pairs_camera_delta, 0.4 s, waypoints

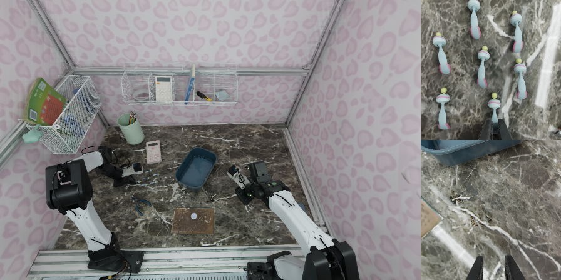R 122 217 814, -35 26 90, 73 -53 44, 23. L -384 209 950, 45 52 73, 24 71 -66, 8. Camera 877, 0 -64 -76

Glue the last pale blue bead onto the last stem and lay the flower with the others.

R: position x=-11 y=-9 z=-4 rotation rx=+1.6 ry=-3.6 rz=-0.6 grip=+1 | L: position x=-8 y=-5 z=+1 rotation rx=+1.1 ry=-2.8 rz=+0.8 grip=-8
